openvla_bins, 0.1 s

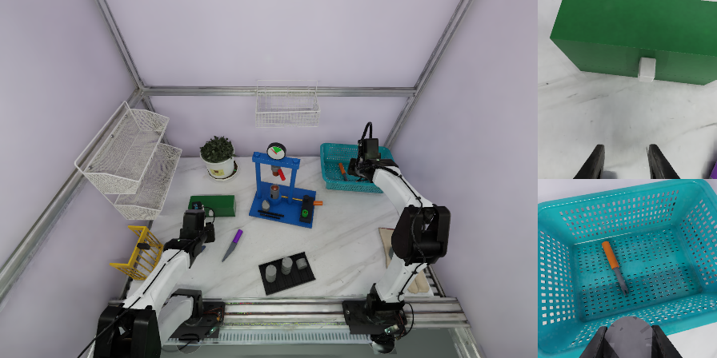R 376 -41 922, 22 -3 98, 95 24 -20, 36. L -253 195 860, -10 -2 100, 99 -11 9, 35. Camera 869, 0 -63 -77

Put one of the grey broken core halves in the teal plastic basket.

134 124 136 128 128 129 84 129 126 137 127 132 132 94
